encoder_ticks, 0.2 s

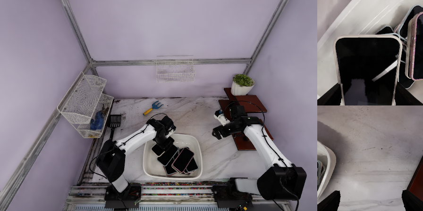R joints -1 76 67 -59 -10 -23, 297 -276 179, 37 17 -91, 42 -91 0, 88. L joints -43 94 75 -61 3 3, 240 72 123, 8 -16 -98, -72 -69 5, 75. Camera -130 83 911, 66 2 -75, 0 -100 -2
2035,2912,2812,1381,1930,1782,88,1563,3121,2903,1357,2083,2082,75

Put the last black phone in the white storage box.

2035,2912,2812,1381,1930,1782,89,1478,3109,2832,1464,2022,1921,33
